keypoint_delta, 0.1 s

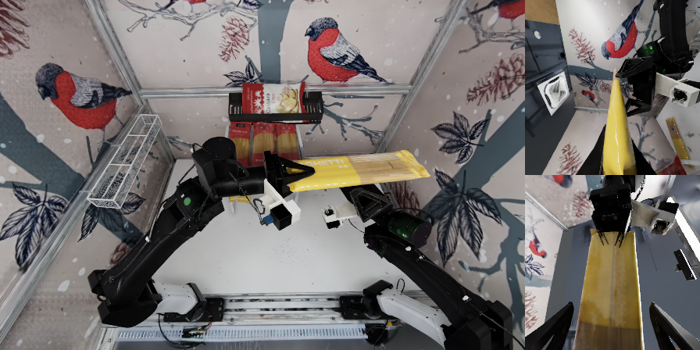R 178 370 292, -71 -69 12, 11 -28 -95, 94. L 90 348 286, 99 -1 11, 2 99 -11, 17. Camera 900, -1 77 64, 100 1 0

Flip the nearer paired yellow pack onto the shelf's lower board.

R509510508516496512512485525 L489483492501464502498498495
